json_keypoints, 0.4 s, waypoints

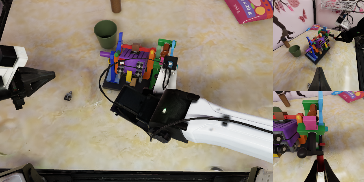R 248 -57 148, 70 -15 -70, -20 -98 2, 14. L 250 230 233, 44 -84 -30, -89 -47 0, 0. Camera -2 12 712, 41 1 -91, 1 -100 -1
{"right": {"points": [163.5, -38.5, 231.3, 251.1, -40.2, 147.4, 244.2, -73.8, 148.0]}, "left": {"points": [196.7, 331.5, 269.1, 241.2, 225.5, 233.2, 258.9, 234.8, 233.3]}}

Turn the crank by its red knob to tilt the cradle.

{"right": {"points": [165.5, -49.6, 251.3, 250.9, -52.0, 165.7, 244.5, -82.0, 165.7]}, "left": {"points": [196.9, 330.8, 270.3, 241.0, 224.7, 234.2, 258.7, 234.0, 234.2]}}
